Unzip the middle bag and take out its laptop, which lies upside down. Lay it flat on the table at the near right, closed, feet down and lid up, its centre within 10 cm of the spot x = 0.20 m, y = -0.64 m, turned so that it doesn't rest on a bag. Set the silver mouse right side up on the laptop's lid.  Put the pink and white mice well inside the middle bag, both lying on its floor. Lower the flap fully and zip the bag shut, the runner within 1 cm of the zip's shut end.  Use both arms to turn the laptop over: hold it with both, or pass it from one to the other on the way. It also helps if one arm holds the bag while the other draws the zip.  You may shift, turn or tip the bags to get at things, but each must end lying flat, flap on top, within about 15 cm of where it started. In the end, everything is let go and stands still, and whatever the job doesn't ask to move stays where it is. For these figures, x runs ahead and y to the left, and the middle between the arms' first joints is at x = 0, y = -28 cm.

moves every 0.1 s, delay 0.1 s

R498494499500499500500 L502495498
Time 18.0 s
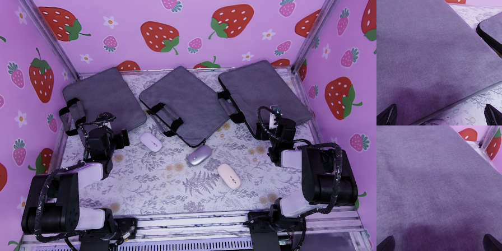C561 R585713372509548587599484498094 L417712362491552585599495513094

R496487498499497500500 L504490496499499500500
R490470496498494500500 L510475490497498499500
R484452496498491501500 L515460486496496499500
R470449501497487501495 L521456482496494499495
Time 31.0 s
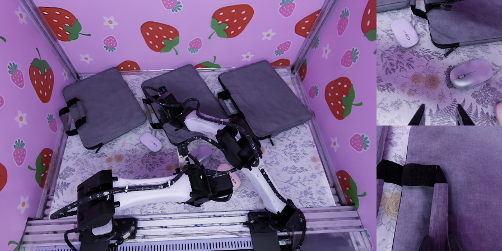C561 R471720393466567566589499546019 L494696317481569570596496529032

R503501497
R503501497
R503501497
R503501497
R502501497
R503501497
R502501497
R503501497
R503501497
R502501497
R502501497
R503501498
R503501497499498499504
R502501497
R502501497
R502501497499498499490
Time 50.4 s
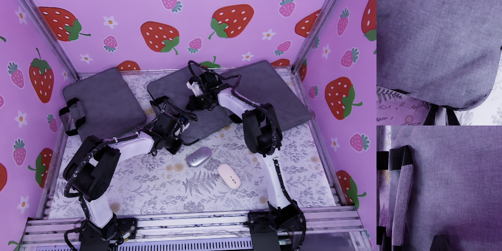C561 R495720394436575519573551546000 L484725356536587534573497432011

R521553469483502486500 L493504513501526499500
R522553469482502486500 L498506504499525498500
R515538480488502490500 L502502500500518498500
R510523489494502494500 L503499499502511497500
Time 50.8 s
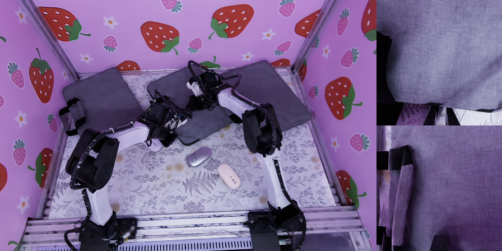C561 R495720394436575519573551546000 L480725363541587528559498419011

R506513494497501496500 L504499497501507497500
R501502498500500499500 L503500497501506497500
R502503498 L503500497501506497500
R502504498 L503500497501505497500
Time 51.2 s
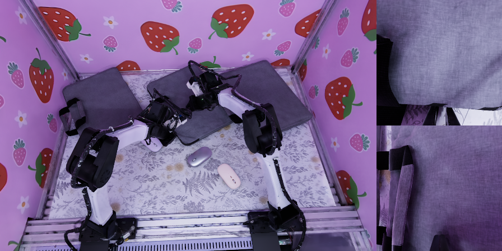C561 R495719394436575519573551546000 L480725363541587527557499418011

R502504498 L503500497501505497500
R502504498 L503500497501505497500
R502504498 L503500497501505497500
R502504498 L503500497500503497500
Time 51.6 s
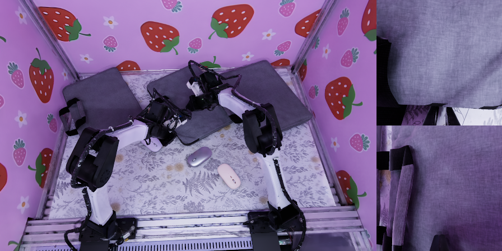C561 R495719394436574519573551546000 L480725363542587527555499416011

R502504498 L503500497500502497500
R502504498 L503500497
R502504498 L503500497
R502504498 L503500497
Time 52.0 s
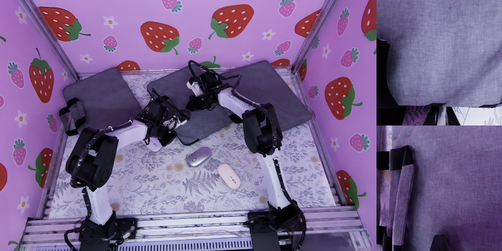C561 R495719394436574519573551546000 L480725363544586526553499415011

R502504498 L503500497
R502504498 L502500498
R502504498 L502500498
R502504498 L502500498
R502504498 L502500498
R502504498 L502500498
R502504498 L502500499
R502504498
R502504498
R514534483490502491500
R526564468480503484500
R538586451472504477500
